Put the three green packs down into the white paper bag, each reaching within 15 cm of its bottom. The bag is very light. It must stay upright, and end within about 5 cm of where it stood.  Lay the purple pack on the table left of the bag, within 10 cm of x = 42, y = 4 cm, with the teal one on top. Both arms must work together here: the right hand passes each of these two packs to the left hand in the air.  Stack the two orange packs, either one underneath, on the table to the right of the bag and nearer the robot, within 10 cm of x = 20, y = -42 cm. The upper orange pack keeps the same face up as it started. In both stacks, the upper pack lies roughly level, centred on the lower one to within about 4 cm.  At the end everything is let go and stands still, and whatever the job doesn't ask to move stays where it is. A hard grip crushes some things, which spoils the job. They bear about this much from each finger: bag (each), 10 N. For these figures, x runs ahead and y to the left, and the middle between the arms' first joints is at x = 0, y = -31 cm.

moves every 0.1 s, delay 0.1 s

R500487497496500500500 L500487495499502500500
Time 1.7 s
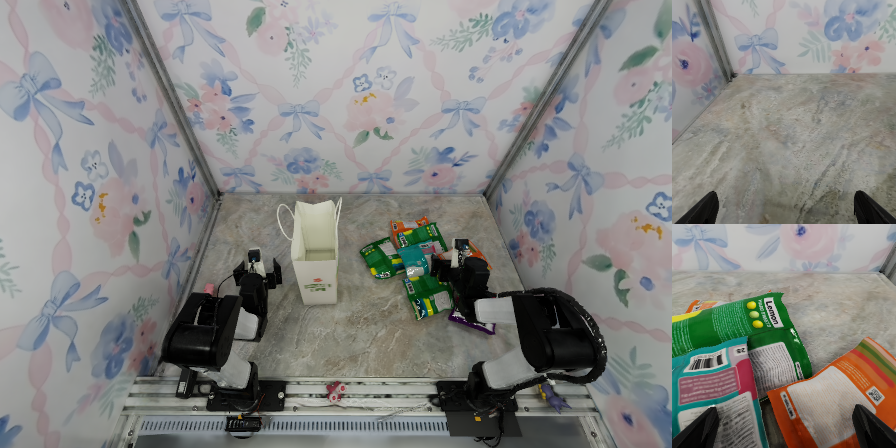C552 R594704379500540592600499500093 L438701372482526595598507516093

R500474493491500500500 L500474490497503500500
R499448488484500500500 L501449481496506499500
R498431485479500501500 L500439475492508500500
R493432474470501501500 L501439472486509500500
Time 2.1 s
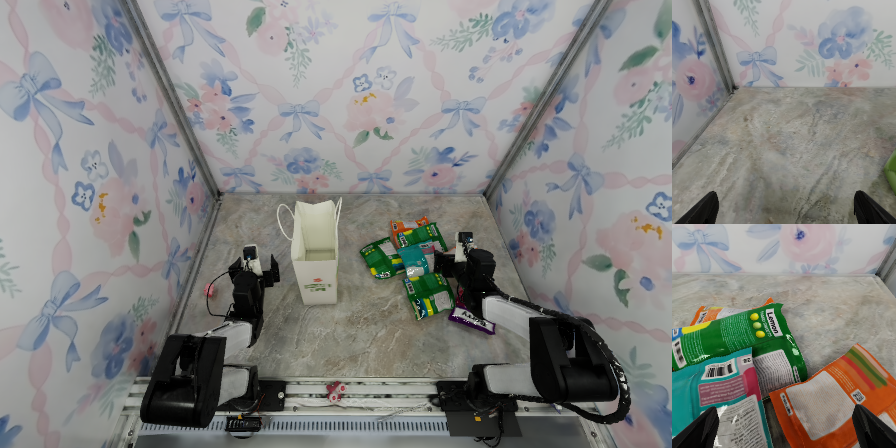C552 R594691378501544590600499500093 L438687368485521597599506514093

R488449461461501501500 L505448470480511501500
R480466449455501501500 L509458469475513501500
R475469442453501500500 L511459469474513500500
R477474443456502500500 L514454471476513500500
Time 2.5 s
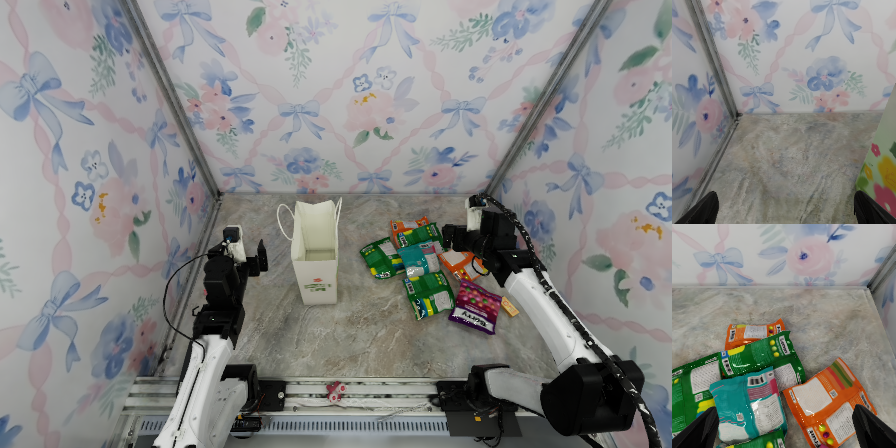C552 R587659374498565576600500502093 L438655360494526596600507504093

R482479444460503499500 L516447472479513499500
R491491449466504498500 L518444473480513499500
R495495456472504498500 L519442474481513499500
R500503466480503498500 L532447475482513499500
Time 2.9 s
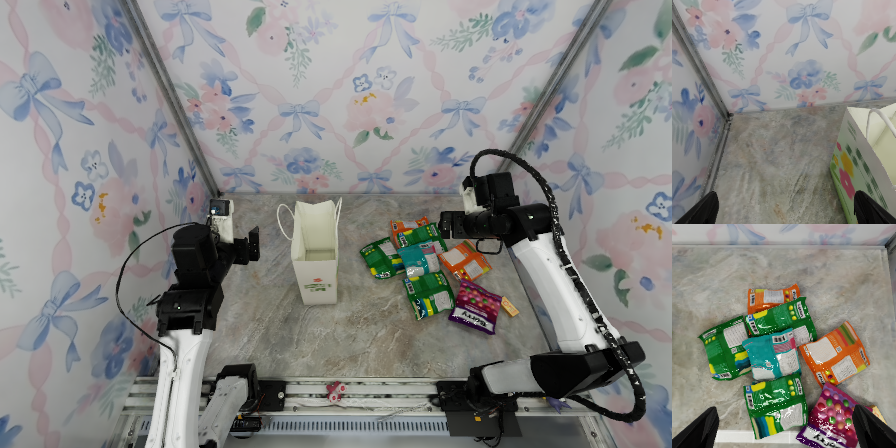C552 R580649366498582558600501502093 L442632355504537593600506493093

R502505475486503498500 L544453475482514499500
R503507482491502499500 L563474477482513500500
R502503489495501499500 L568490481482509500500
R500500493 L561507486483503501500
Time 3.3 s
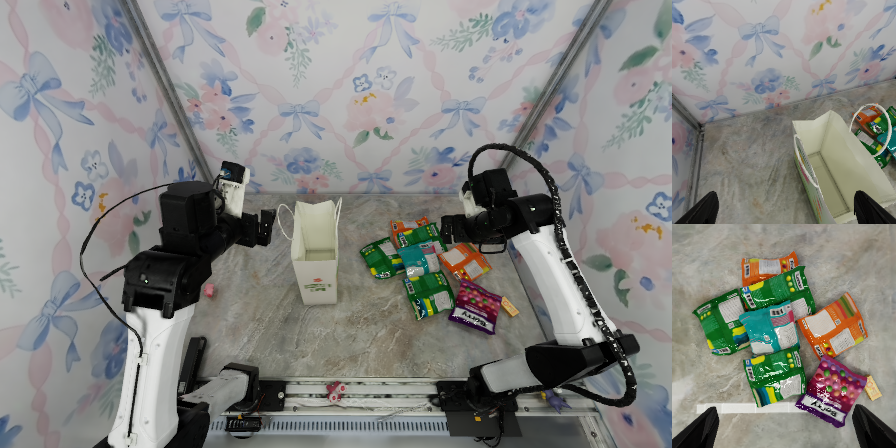C552 R581650360500588547600500499093 L465612349527548583594503467093

R500500495 L547509492486497502500
R500499496 L528507496491494502500
R500498498 L515500497495493501500
L501496497499493500500
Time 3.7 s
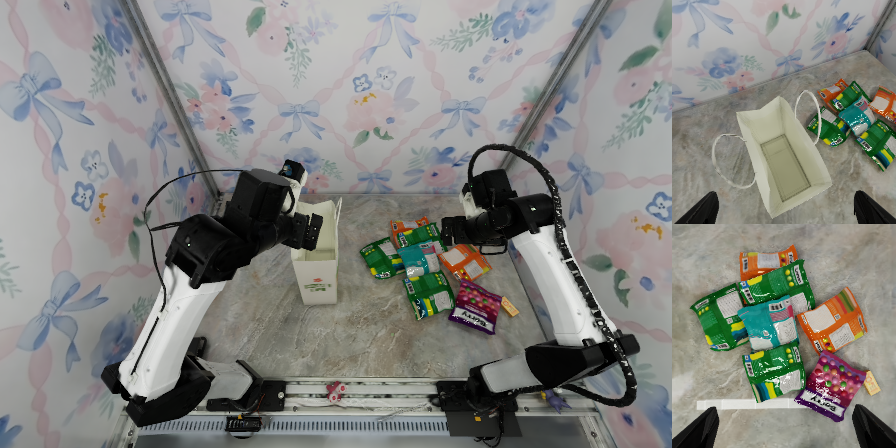C552 R581650358501589546600499499093 L483616348529560574593501462093

L495495498500493499500
L493497499501495500500
L494496500501496500500
L495496499501497500500
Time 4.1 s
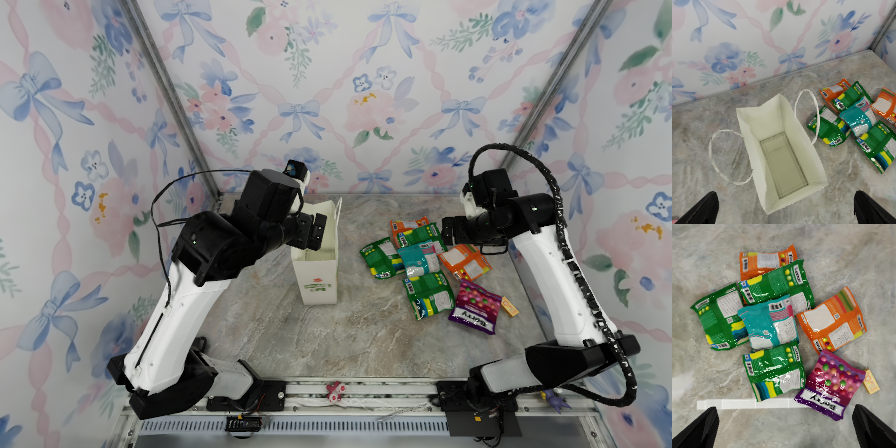C552 R581650358501589546600499499093 L483616348527561575594500466093

L496496499
L497496499
L498497500
hold
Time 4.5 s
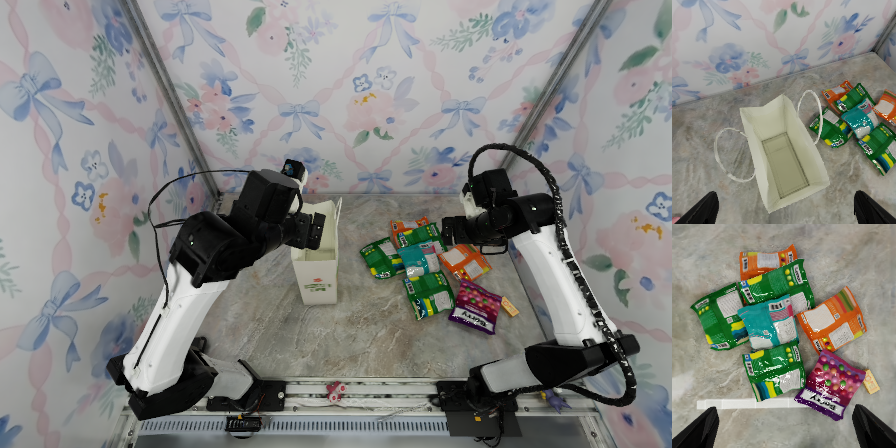C552 R581650358501589545600499499093 L482615348526560576595500468093

hold
hold
hold
R506512497498494498494
R512523492496487496494
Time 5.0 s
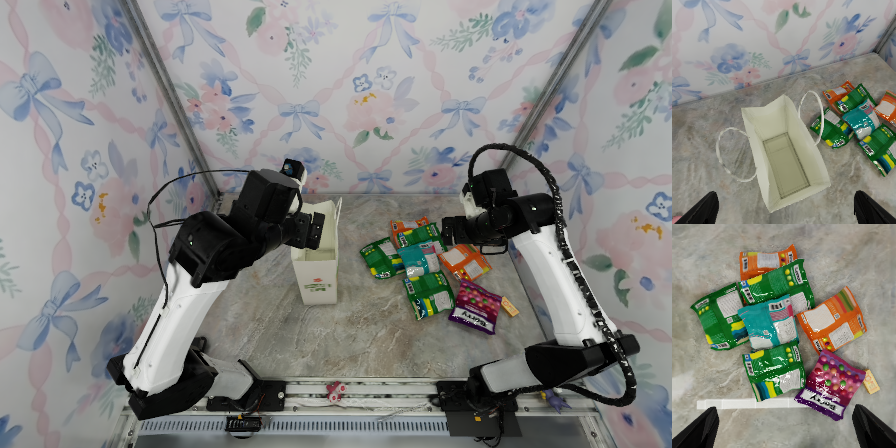C552 R581650358501589545600499500091 L482615348525560576595501468093

R523544484493475493486
R531553479493465492489
R533558477493457491483
R531559479494451491488
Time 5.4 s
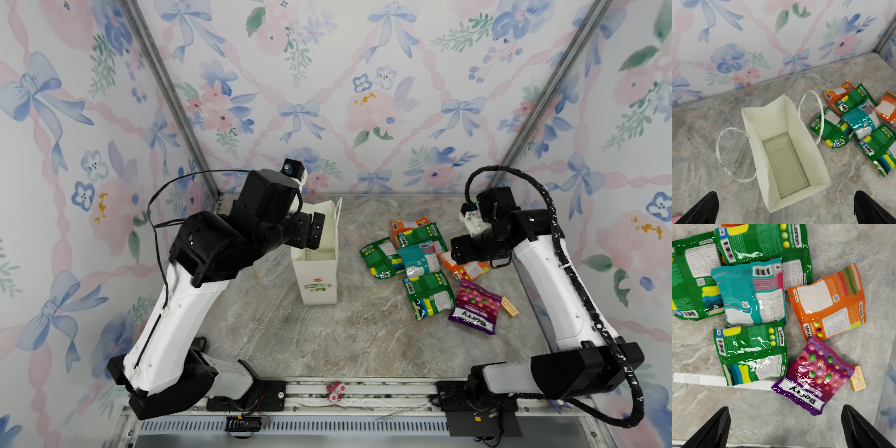C552 R590666352501594533598493518075 L482615348525560576595501468093

R529561480494447491483
R529563480493445491489
R526556482495448492483
R523550484496452492488
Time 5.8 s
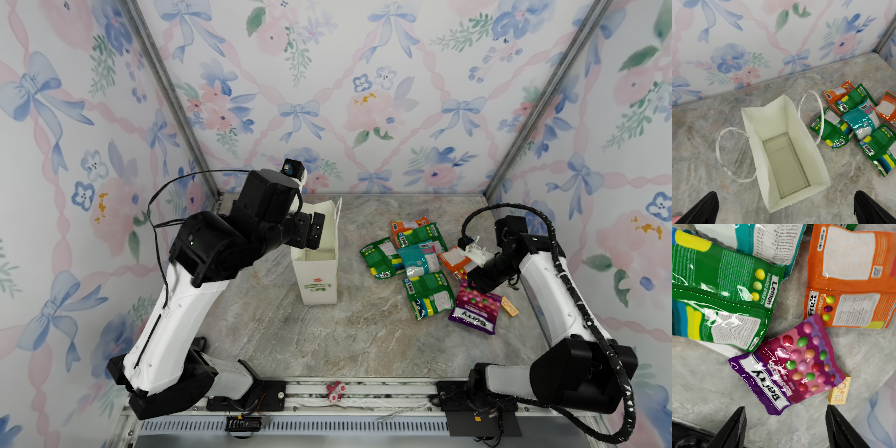C552 R604689343497598518577491563050 L482615348525560576595501468093

R516539489497461494494
R511531491497469496500
R506519495498480498500
R503512494499488500500
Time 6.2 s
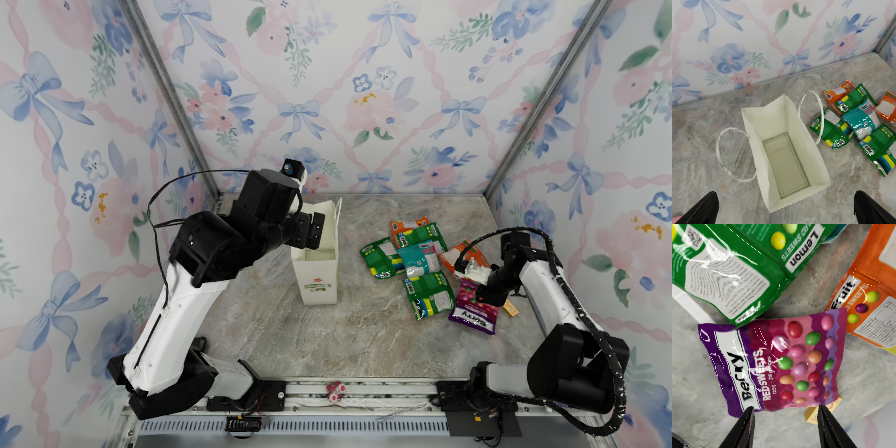C552 R609698341498599515556489582044 L482615348525560576595501468093

R500507494498493501500
R498507492497496502500
R497507491497497502500
R497507491497498502500
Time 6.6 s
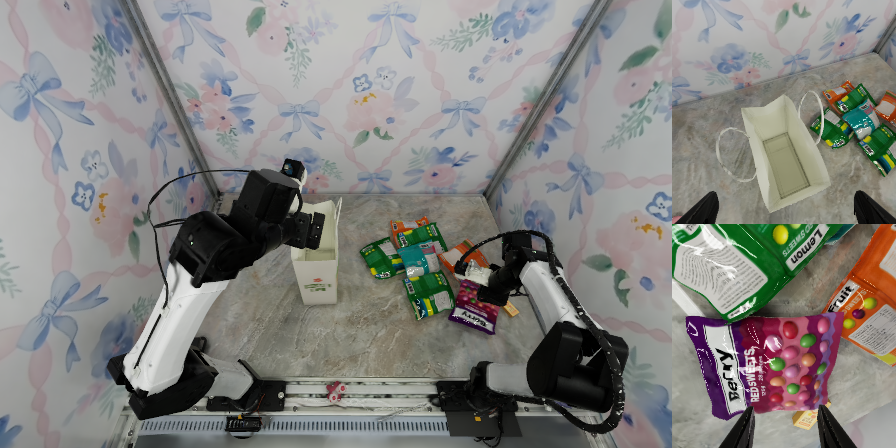C552 R610699342498599517550486586044 L482615348525560576595501468093

R497506491497499502500
R497503494498500502500
R497501496
R498501497
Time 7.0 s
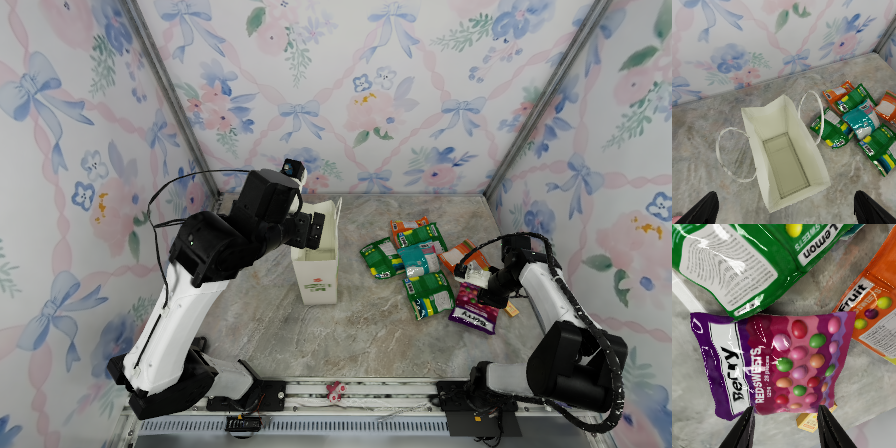C552 R609700341498599515549488587044 L482615348525560576595501468093

R498500497
R499500498
R499500498
hold
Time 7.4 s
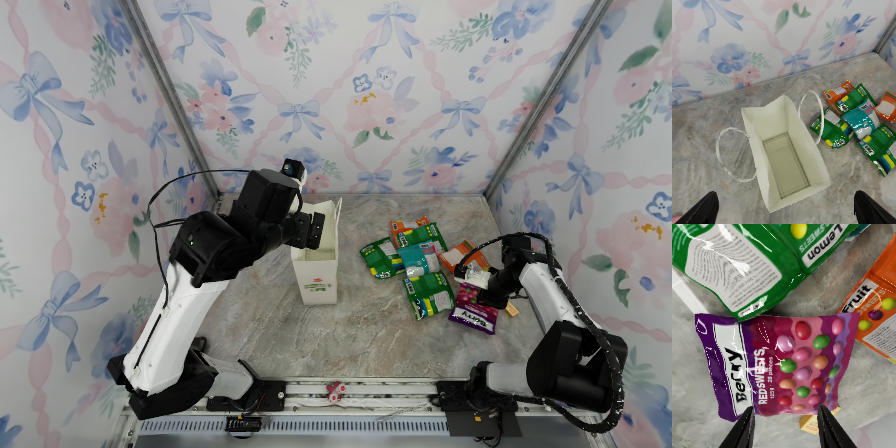C552 R609700340496599514549490587044 L482615348525560576595501468093

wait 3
R505510502500500501500
R509521503499500502500
R508527505
R505528509
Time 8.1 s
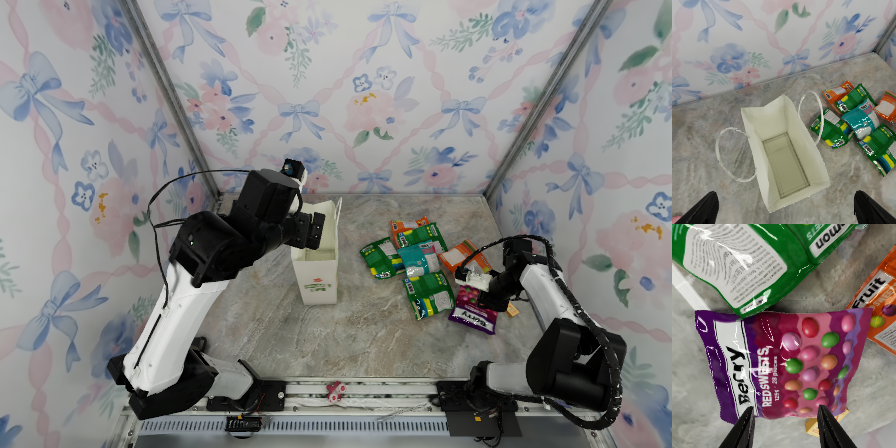C552 R610704338495599512550493586044 L482615348525560576595500468093

R502523511503498500500
R502519513504498499500
R502519512504498499500
R501520512503499499500
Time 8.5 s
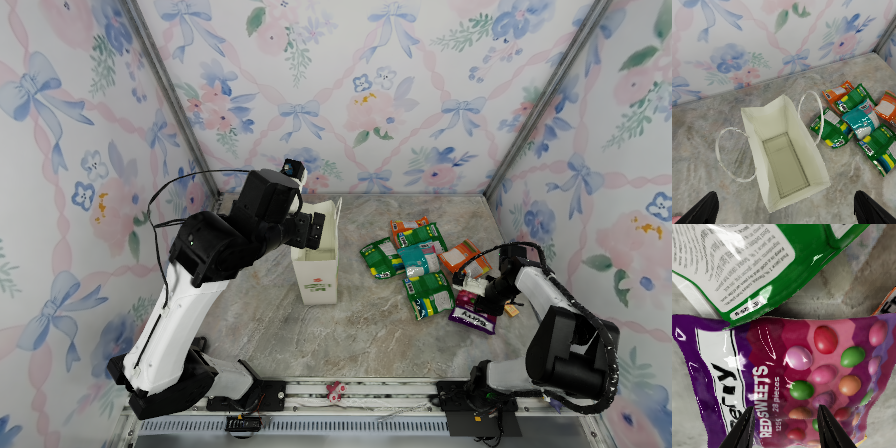C552 R611711339494599511550494586044 L482615348525560576595500468093

R501521511
R501523510
R501517510
R501511509
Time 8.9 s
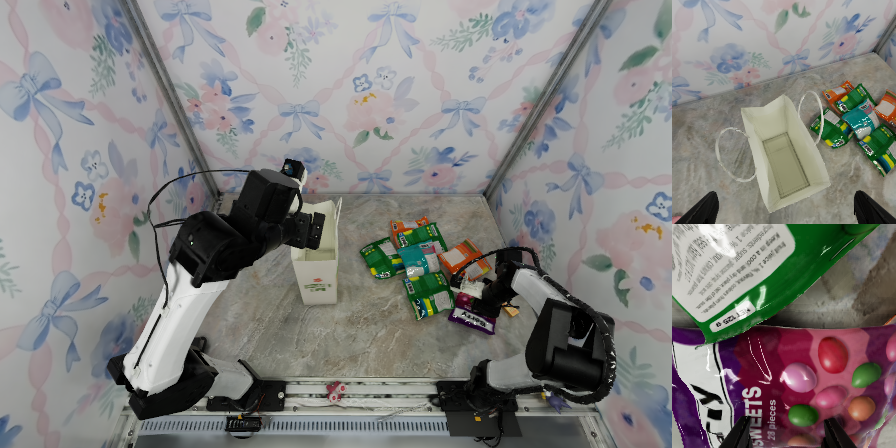C552 R611716339494599511550494586044 L482615348525560576595500468093

R501508507502499500477
R501505507502499500477
R500503504500499500488
R500502503
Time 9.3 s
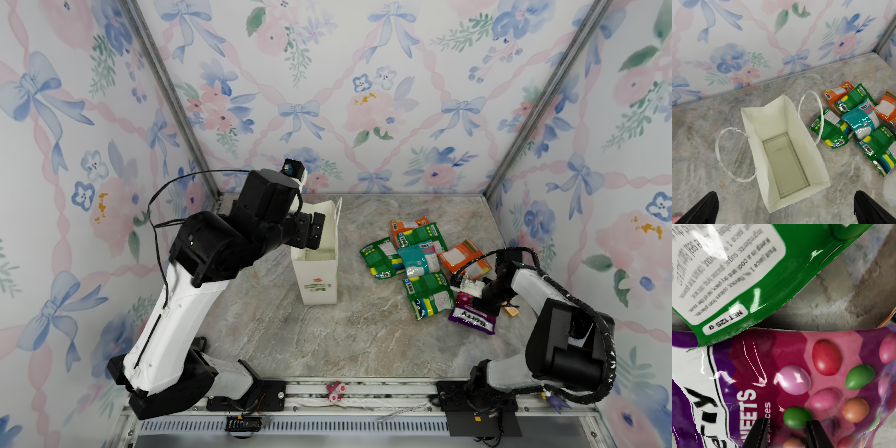C552 R611716340494599512550492586024 L482615348525560576595500468093

R500493502
R500483500
R500462499
R499443498
R500434501
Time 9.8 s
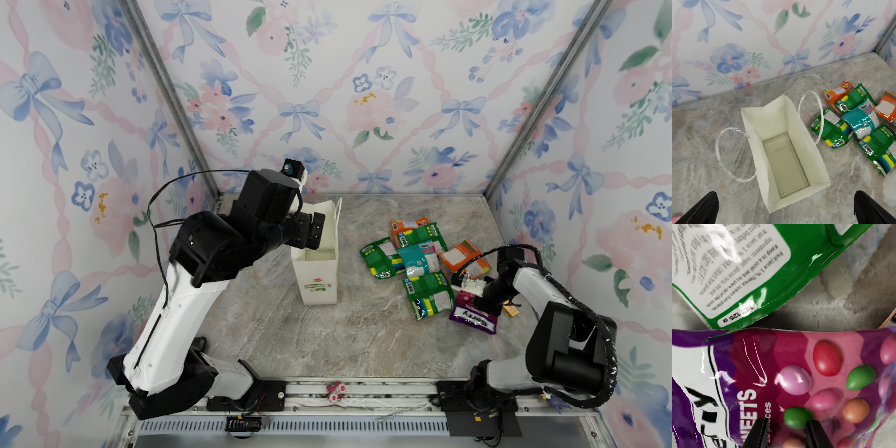C552 R611709340494599511550493587024 L482615348525560576595500468093

R500435500
R498459495
R497479493
R497492493
